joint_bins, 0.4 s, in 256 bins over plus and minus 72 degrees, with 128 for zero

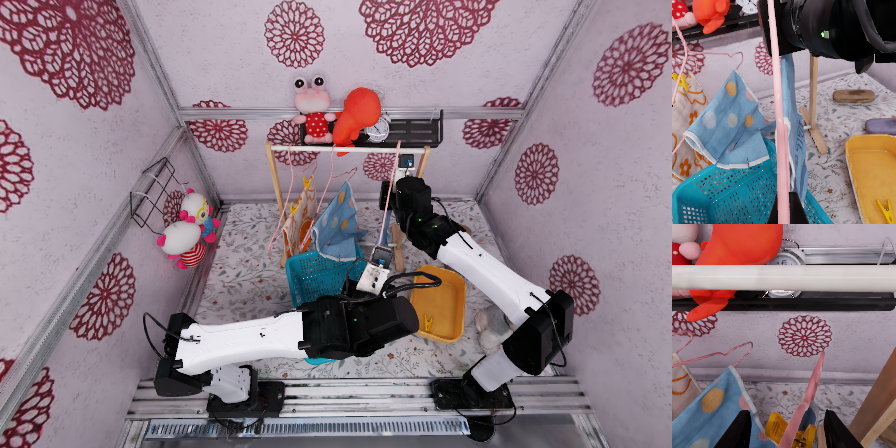R joints 33 92 88 -11 29 10, 453 -100 381, 97 5 -22, 5 -100 -3, 46. L joints -83 84 87 -49 -61 -34, 184 -19 361, 91 -24 -33, -30 -95 -12, 3. Camera -129 63 896, 64 0 -76, -1 -100 0

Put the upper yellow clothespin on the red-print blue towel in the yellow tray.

127 127 127 127 128 126 112 128 128 128 128 128 128 0
